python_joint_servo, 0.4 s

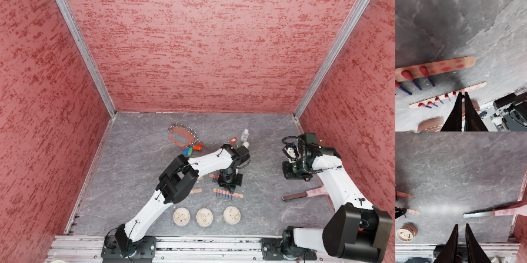R joints -8 76 59 -61 -3 -8, 255 -336 136, 21 0 -98, 0 -100 0, 13. L joints -54 140 117 -66 20 -37, 230 -112 21, -27 -20 -94, -25 -93 27, 5. Camera -124 56 882, 63 -1 -77, 1 -100 1
right.servo_j([-0.147, 1.333, 1.026, -1.065, -0.045, -0.136])
right.gripper.move(0.013)
left.servo_j([-0.940, 2.451, 2.040, -1.148, 0.347, -0.654])
left.gripper.move(0.005)

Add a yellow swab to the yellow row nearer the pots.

right.gripper.move(0.014)
left.servo_j([-0.939, 2.443, 2.040, -1.145, 0.349, -0.653])
left.gripper.move(0.020)
